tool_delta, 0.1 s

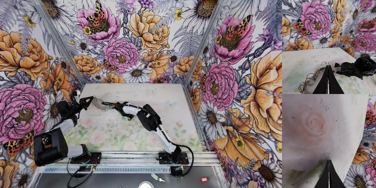R -46 856 521, 45 73 51, 54 -68 50, 2. L -370 634 501, 64 1 77, 71 -37 -59, 2. Camera 875, 0 76 65, 100 0 0

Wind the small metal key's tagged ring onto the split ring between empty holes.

R500500500500500500498 L500500500500500500498
